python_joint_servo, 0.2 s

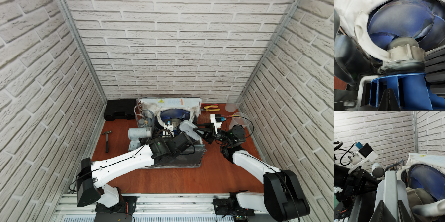R joints 11 77 35 58 -65 25, 293 -95 292, 24 96 12, 96 -21 -19, 16. L joints -62 87 80 -52 -48 -50, 272 46 246, 82 3 -58, 2 -100 -1, 0. Camera -95 53 861, 66 0 -75, 2 -100 2
right.servo_j([0.196, 1.343, 0.618, 1.011, -1.134, 0.437])
right.gripper.move(0.016)
left.servo_j([-1.087, 1.520, 1.400, -0.904, -0.838, -0.871])
left.gripper.move(0.000)

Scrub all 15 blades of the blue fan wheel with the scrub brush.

right.servo_j([0.213, 1.343, 0.618, 0.989, -1.143, 0.425])
right.gripper.move(0.000)
left.servo_j([-1.094, 1.529, 1.391, -0.902, -0.811, -0.877])
